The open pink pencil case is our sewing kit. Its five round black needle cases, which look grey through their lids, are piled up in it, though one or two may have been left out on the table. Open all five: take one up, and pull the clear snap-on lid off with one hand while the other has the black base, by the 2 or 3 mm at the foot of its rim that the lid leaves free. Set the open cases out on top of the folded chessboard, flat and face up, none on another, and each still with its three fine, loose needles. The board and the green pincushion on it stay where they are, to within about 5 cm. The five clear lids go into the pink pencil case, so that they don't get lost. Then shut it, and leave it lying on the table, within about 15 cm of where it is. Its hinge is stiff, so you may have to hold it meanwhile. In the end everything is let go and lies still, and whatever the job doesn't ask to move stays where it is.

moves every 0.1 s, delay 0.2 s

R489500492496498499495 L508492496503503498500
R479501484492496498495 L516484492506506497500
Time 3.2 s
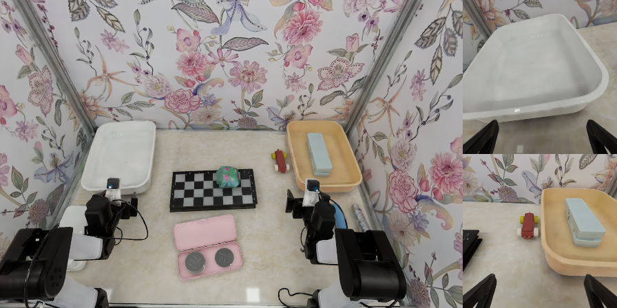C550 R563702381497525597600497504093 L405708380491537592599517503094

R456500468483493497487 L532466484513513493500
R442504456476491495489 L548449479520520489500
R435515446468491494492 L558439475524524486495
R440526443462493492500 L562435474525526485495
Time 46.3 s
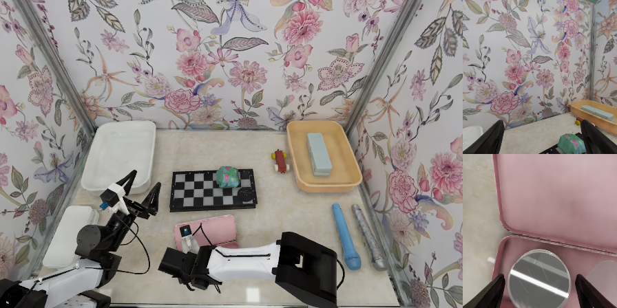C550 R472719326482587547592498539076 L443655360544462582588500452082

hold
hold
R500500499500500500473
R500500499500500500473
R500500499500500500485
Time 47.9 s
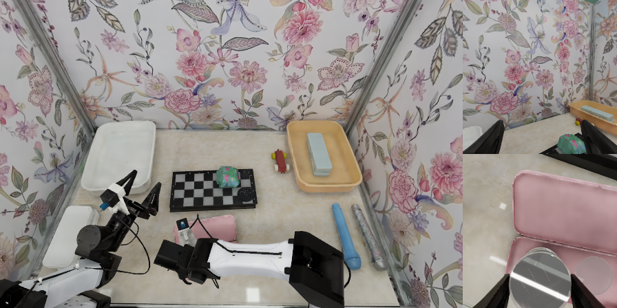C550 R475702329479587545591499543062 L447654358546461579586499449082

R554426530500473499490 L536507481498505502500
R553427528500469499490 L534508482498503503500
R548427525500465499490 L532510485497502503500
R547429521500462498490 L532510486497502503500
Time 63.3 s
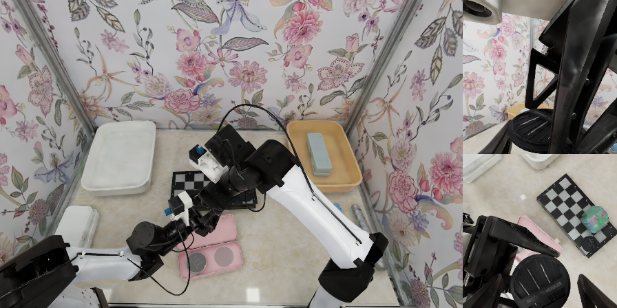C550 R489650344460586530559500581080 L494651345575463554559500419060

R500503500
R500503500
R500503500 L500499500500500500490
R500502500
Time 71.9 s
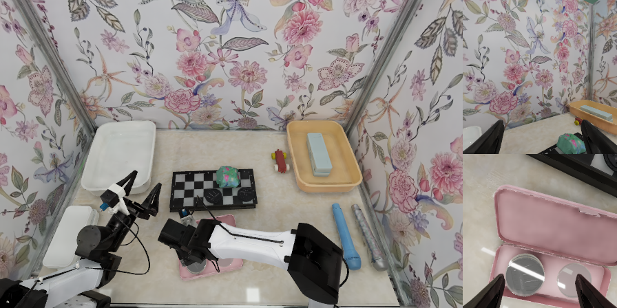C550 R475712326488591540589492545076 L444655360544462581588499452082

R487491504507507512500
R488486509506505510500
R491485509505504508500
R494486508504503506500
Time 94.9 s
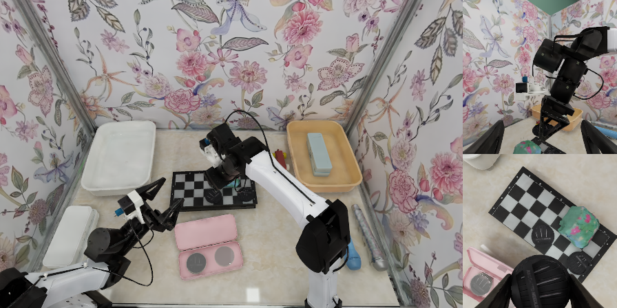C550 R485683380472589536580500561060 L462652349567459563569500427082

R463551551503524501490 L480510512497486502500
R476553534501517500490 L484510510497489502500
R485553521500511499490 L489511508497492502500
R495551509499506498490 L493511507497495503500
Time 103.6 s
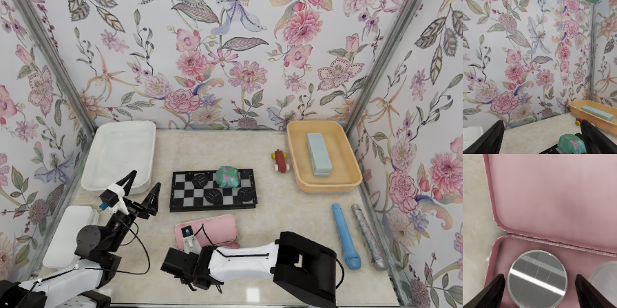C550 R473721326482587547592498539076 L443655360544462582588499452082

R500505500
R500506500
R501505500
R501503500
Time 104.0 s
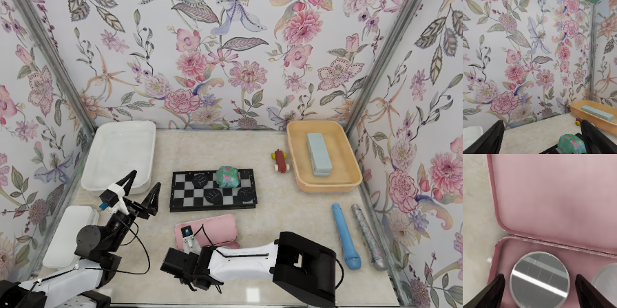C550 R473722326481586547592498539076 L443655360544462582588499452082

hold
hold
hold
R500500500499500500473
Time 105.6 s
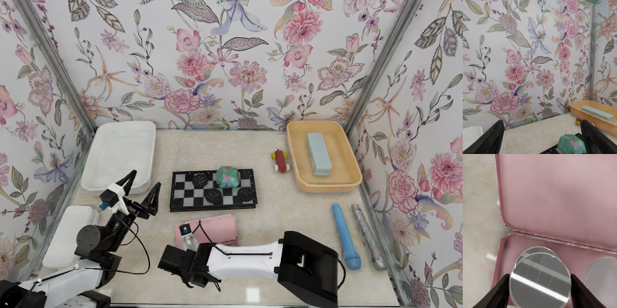C550 R473712326482588545591498541062 L443655360544462582588499452082

R546423530501478500490 L534501480500505501500
R551422532501473499490 L536501478500505501500
R551421530501469499490 L534504480499503502500
R547423526501466499490 L531506483499502502500
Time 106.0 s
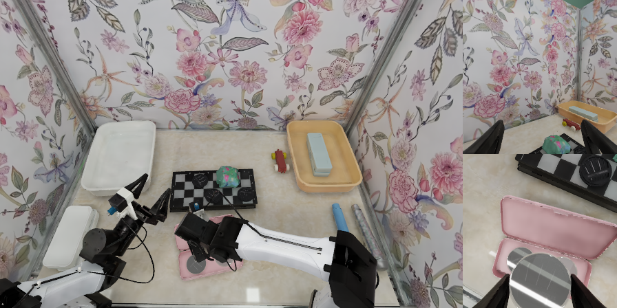C550 R486690337475587542586501551062 L456653353553461575582499442082

R547426522501464498490 L531506484499502502500
R528426515500468498490 L541504480499512502500
R509425508500473498490 L550499473501522500500
R479448490498480498490 L559496483502522499500
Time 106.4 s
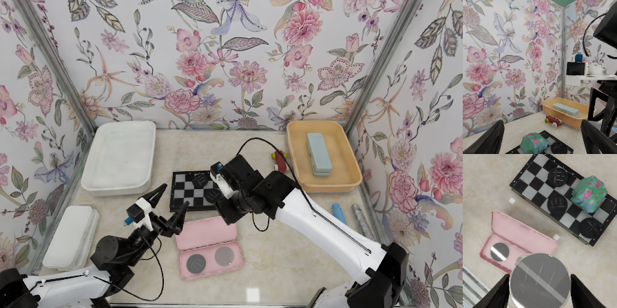C550 R501661352463585538571499571062 L471656345563464569574500432082

R466474475496486497490 L566497494502520499500
R471496466494492495490 L554495502502513498500
R479501471496497497490 L537492503502507497500
R493499486 L517492499502504497500
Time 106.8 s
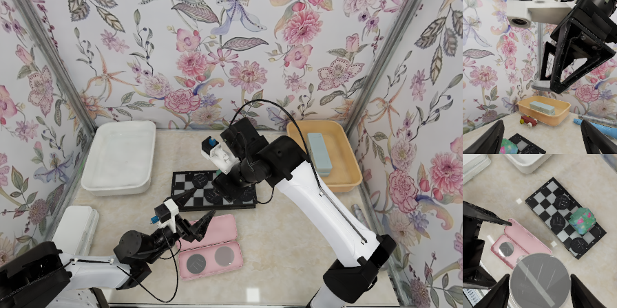C550 R490651347459587529557500582062 L490657345574465557561500421082

R501495496500503500490 L507495496501502498500
R503494500501503501490 L503499495
R502494500 L502501495
R501493501 L502501496
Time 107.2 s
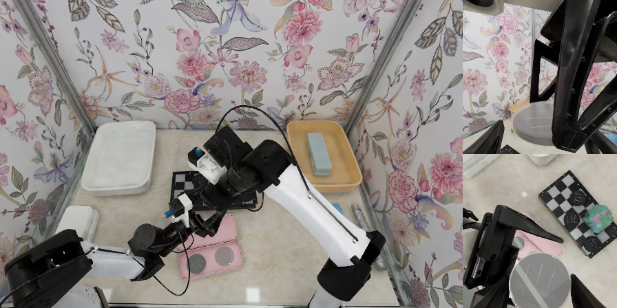C550 R489652344461588527558501582062 L493655346574463556560500420082

R501493501 L502501496
R500493501 L501501497
R500493500 L500501498
R500494500
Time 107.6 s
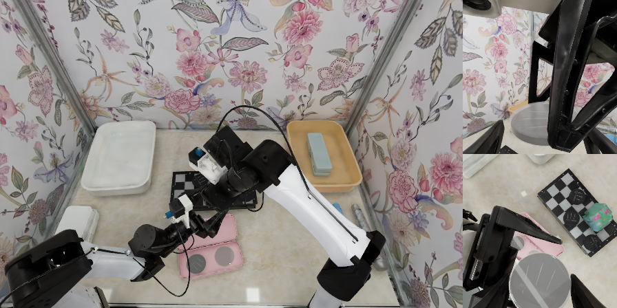C550 R489652345461588528559501581062 L493655345575463555559500419082

R500495499
R500496499
R500496499
R500496499
R500496499
R499497499
R499498500
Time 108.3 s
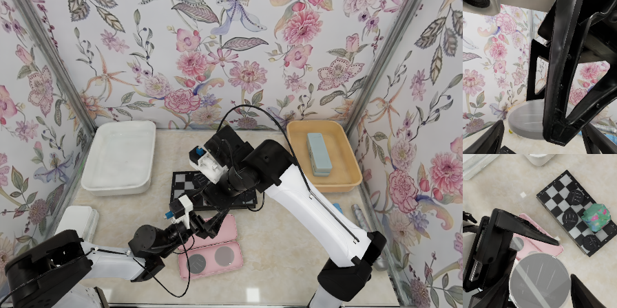C550 R489651345461587529559500580062 L493655345575463554559500419082

hold
hold
hold
hold
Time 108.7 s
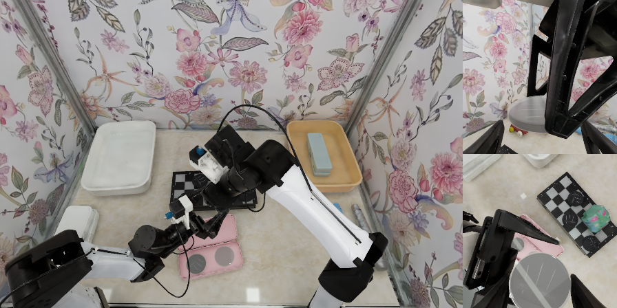C550 R489650344460587529559500581062 L493655345575463555559500419082

L500497500
L500494500
L500491500500500499500
L501491500
L502493501
L502494502
L502494503
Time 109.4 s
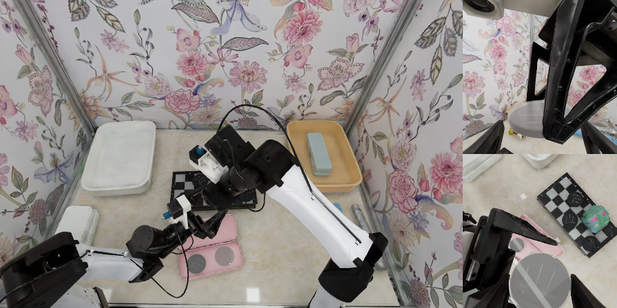C550 R489650344460587529559500581062 L493653344575462554558500419082

L503494503499500500500
L503495503
L503494503
L503494503
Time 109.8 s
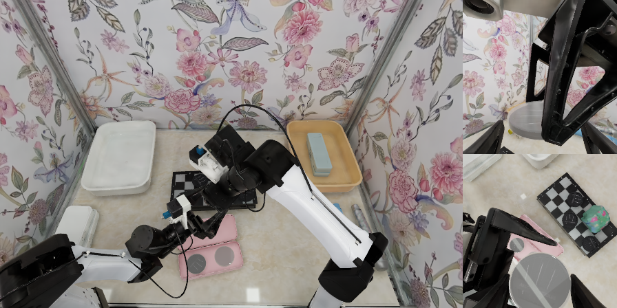C550 R489650344460587529559500581062 L493653344575463554558499419082

L502493503
L502494502
L501497501
hold
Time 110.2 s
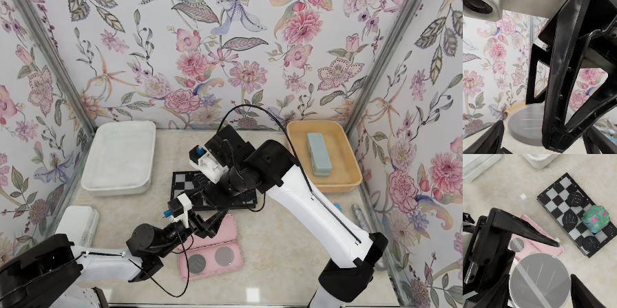C550 R489650344460587529559500581062 L493652344575462554558499419082

hold
hold
hold
hold
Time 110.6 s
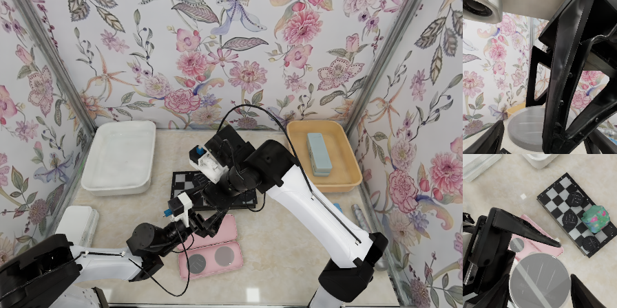C550 R489650344460587529559500581062 L493652344575463554558499419082

L500499500
L500498500
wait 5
L499500500500500500471
L499500500500500500471
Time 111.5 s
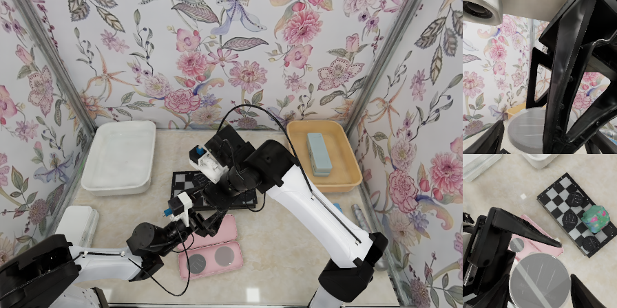C550 R489650344460587529559500581062 L493651344575463554558499419082

L500500500500500500484
L499500499500500500494
L499500499500500500494
L500500499500500500494
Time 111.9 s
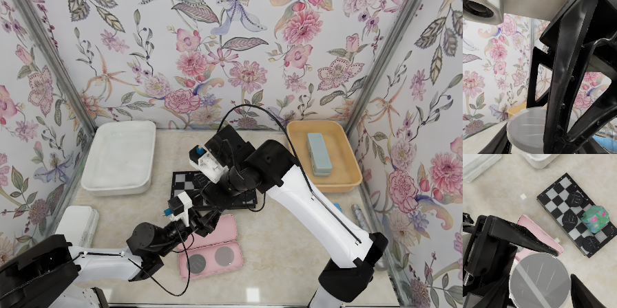C550 R489650345460587529559500581062 L493651345575463555559499419060

L500500499500500500504
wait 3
R500498500 L500503499
R500496500 L500506499
R501494501 L498509499
R503494502 L497514499
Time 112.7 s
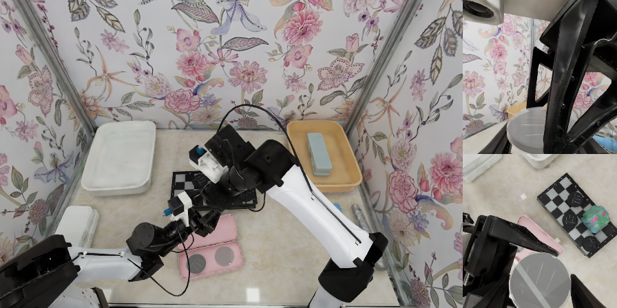C550 R489650344459587529559501581062 L493651344574462555559499419060

R507495504 L493517497
R511496506 L490520495
R529504517 L467519491499501503500
R543513525 L446510489501501502500
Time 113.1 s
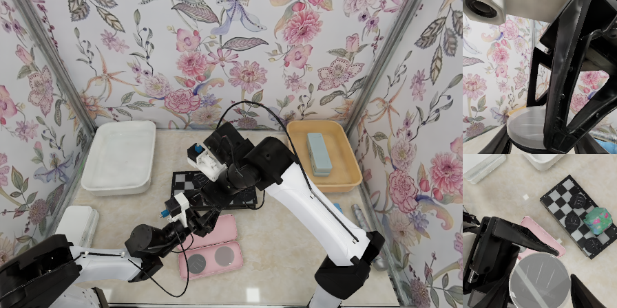C550 R489648345458586528558502581062 L491653344574462555559498420060

R541541514500502498490 L432501503502499500500
R528558499501502500490 L436500518
R504569479503508503490 L459510522498498503500
R487566476506516505490 L477518515495497504500
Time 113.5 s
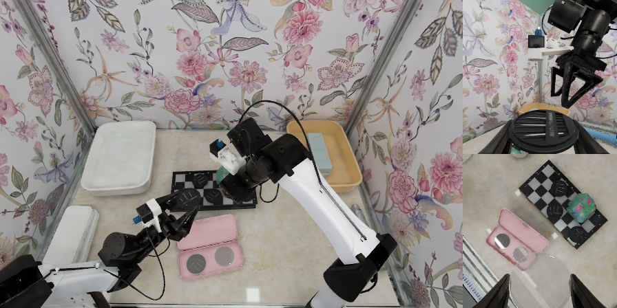C550 R505665349468591527565500576062 L467650347568457559566500425060

R475564476508524506490 L488516505495496503500
R474563479509530507490 L484513508496491503500
R478563484509535507490 L479512513496487503500
R481562485508537508490 L476513516496484503500
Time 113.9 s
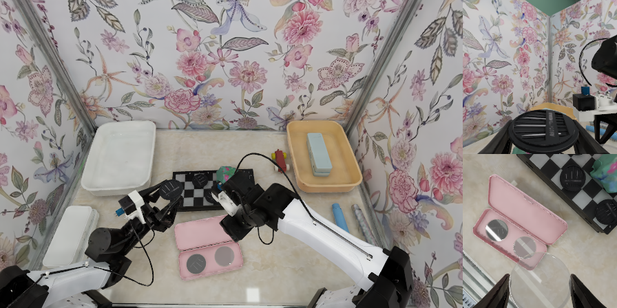C550 R500689337473591531573498569062 L463651348567458561568500426060

R485551493508531508490 L481516516496486503500
R489547498506525507490 L486516513496489503500
R495540504505517506490 L491515510496493503500
R497536506505511505490 L493514508496495503500
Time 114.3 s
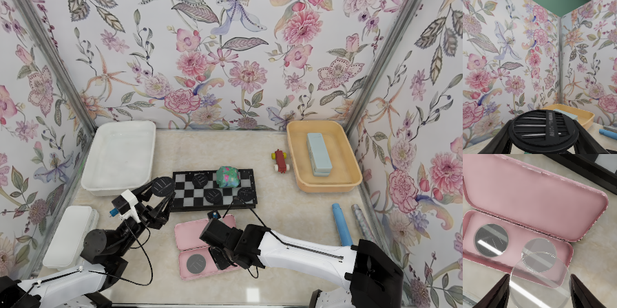C550 R496709330481589540588497548062 L458651351560458568575500434060

R498529505504507504490 L494514507496496503500
R498522504504504503490 L495514506496496503500
R499516503503502502490 L495513506497496503500
R500515502503502501490 L496512505497497503500
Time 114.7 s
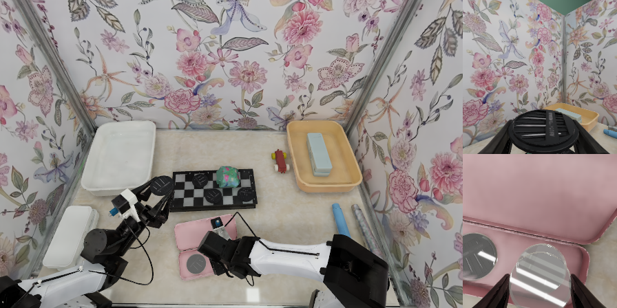C550 R495719331481588544591499540062 L457652352559459570576499435060

R503512501 L497511504497497502500
R505510500 L499508503498498502500
R506506499 L499505502
R506506499 L500502501
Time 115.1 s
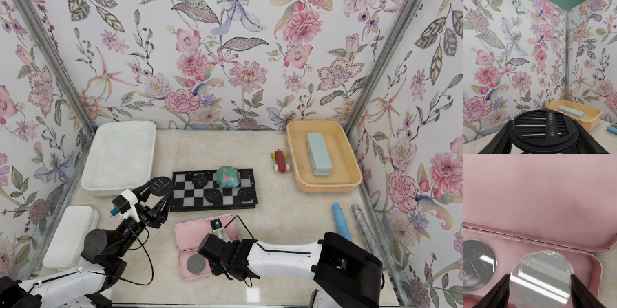C550 R493721331479587545592501540062 L456654353557462572578500438060

R507506498501501497490
R508507498501501497490
R507506498500500497490
R505504499
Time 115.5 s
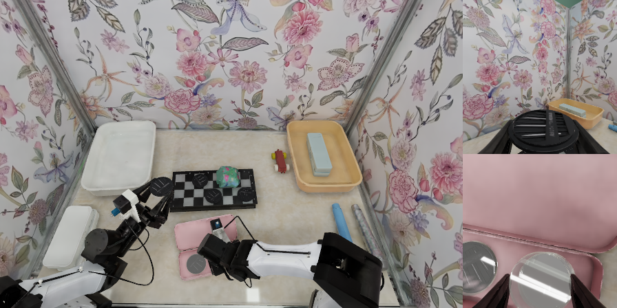C550 R494721331480586546592501540062 L456655353558462573578500438060

R503502499
R503502499
R502502499
R502502499
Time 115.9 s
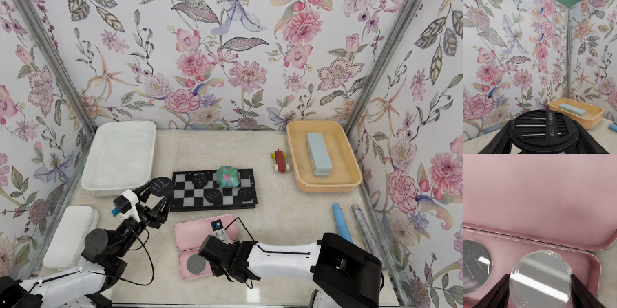C550 R495722331481586547592500539062 L456655353557462573578500438060

R502502499
R502502499
R502502499
R502502499
R502502499
R502502499
R502502499499500499514
R502501499499500499514
R502501499499500499511
R500500499
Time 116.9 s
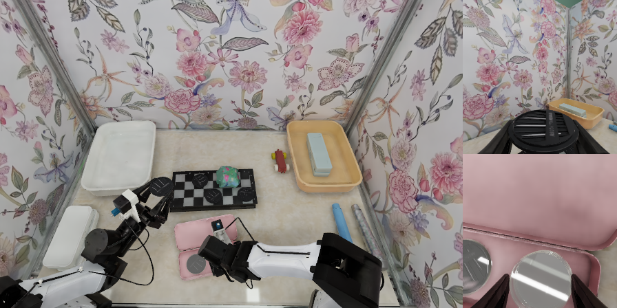C550 R495722331481587546592499539075 L456655353557462573578500438060

R495496501
R494495501
R494483502
R494472502
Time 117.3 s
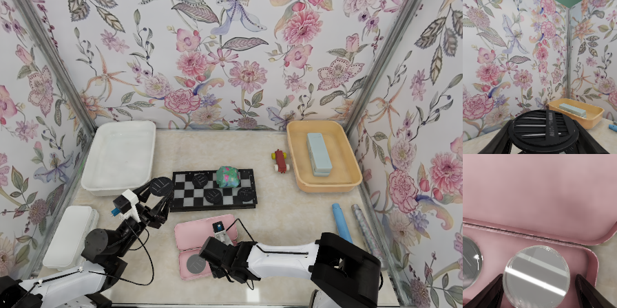C550 R497724330484588545592497539075 L456655353557462573578500438060

R494456503501500503500
R495442504502500504500
R500435508502496503500 L504500498
R507434510501491501500 L508500495
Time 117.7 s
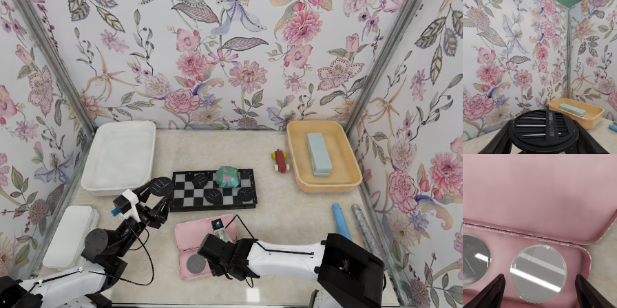C550 R495715331482587545592498539075 L456655353557462573578500438060

R516428518500482499500 L516500491
R521422523499475498500 L522500487
R523416525499468498500 L523500487
R522415522499463498500 L521500489500497500500
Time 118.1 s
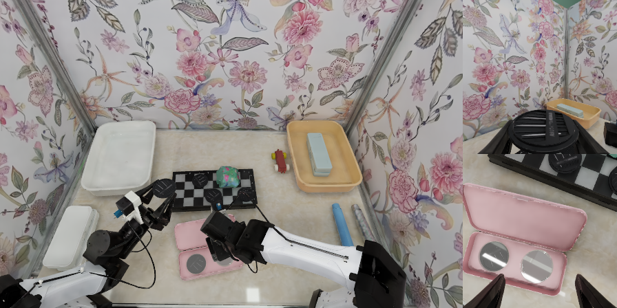C550 R498689340474586544587500550075 L462655349560462571576500435060

R515416516499462498505 L525499487500500500500
R508419512498463497505 L529496484501504499500
R486435501496472496500 L542490483503515498500
R472449490495480496500 L554485485504523496500
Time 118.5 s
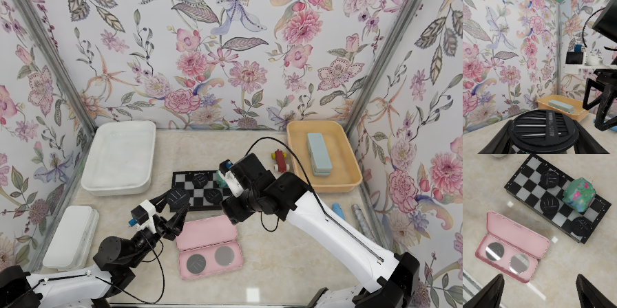C550 R503662352463584540572498569079 L471659344564467569574500432060

R468476474494488496500 L556480496504519495500
R470494466494493497500 L554478501505514494500
R482506470494497497500 L538474502505508494500
R489504483497501498500 L524472501504505494500
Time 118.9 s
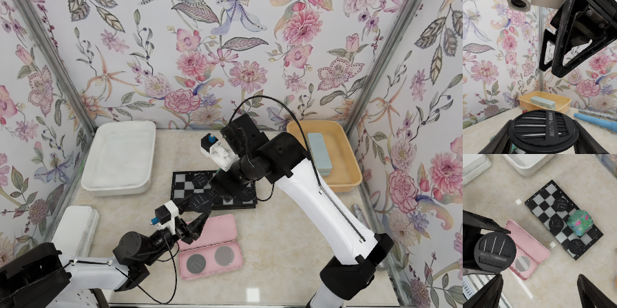C550 R492649349459586531558498581080 L487660344575469559562500422060

R495502496499503500500 L512471498503503495500
R498500500500503501500 L508474496502503496500
R498499500 L506480495501502497500
R498499500 L505483495501502497500
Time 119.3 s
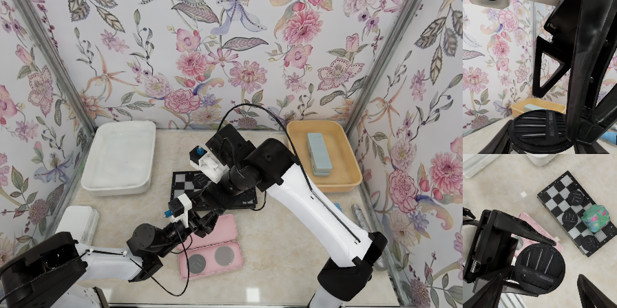C550 R490651345461588528558500582080 L492655346575465556560500420060

R498498500 L505487496501502498500
R497497500 L504488497501502498500
R497497500 L504486497502502497500
R497497500 L503485497502502496500
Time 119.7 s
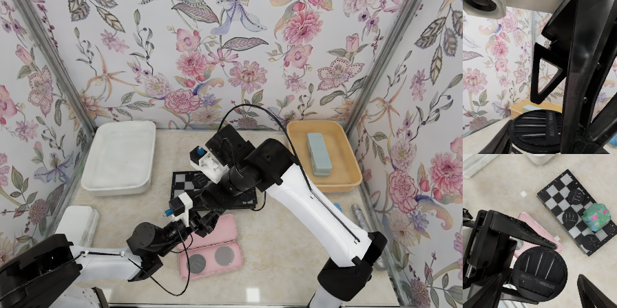C550 R490651344461588528558500581080 L493654346575466556560500420060

R498497501 L502486496502502497500
R499497501 L501491496
R499497500 L501496497
R500498500
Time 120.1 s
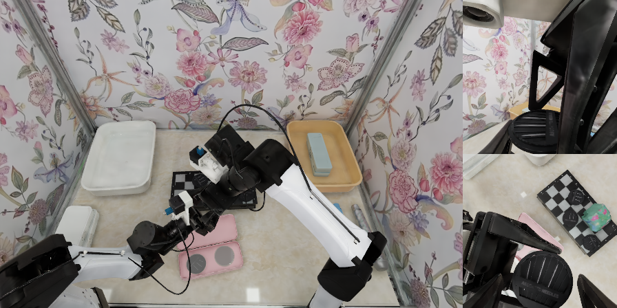C550 R489651345460587528559500581080 L493650345575462555559500419060

L502502500
R501498499 L501502501
R501498499 L501503501
R501498499 L501502501
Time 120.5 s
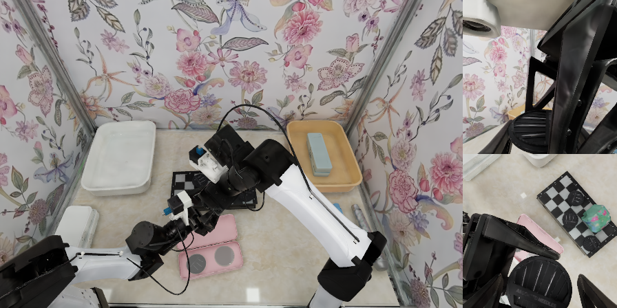C550 R489651345460587529559500581080 L493650345575462554558500419060

R501498499 L500502501
R501498499 L500502501
L500502501
L500502501
L500502501
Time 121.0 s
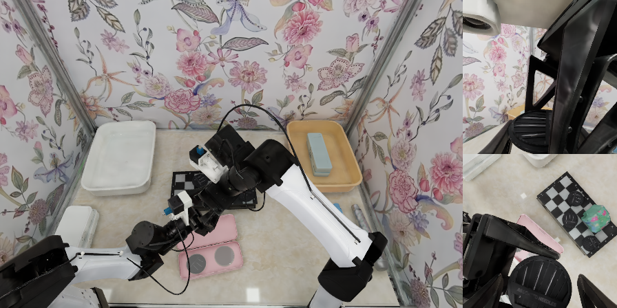C550 R489650345460587529559500581080 L493650345575462554558500419060

L500502501
hold
hold
hold
hold
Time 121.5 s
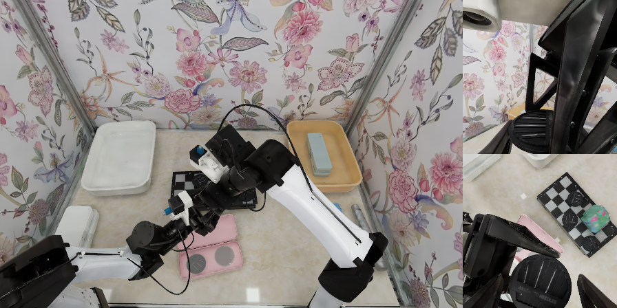C550 R490650345460587529559500581080 L494650345575463554558500419060

R500500500500500499469
R500500500500500499469
R500500500500500500483
R500500500500500500489
R500500500500500500489
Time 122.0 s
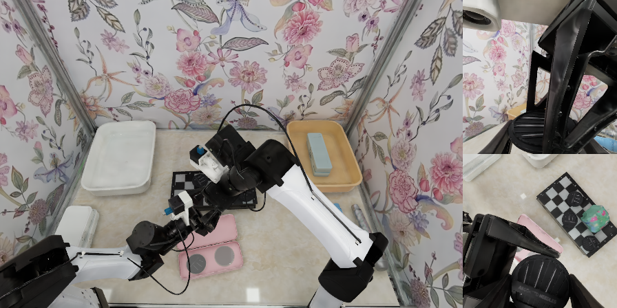C550 R490650345460587529559500581060 L494650345575463554558500419060

R500500500500500500489
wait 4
L500500500500500500523
L500500500500500500523
L500500500500500500514
hold
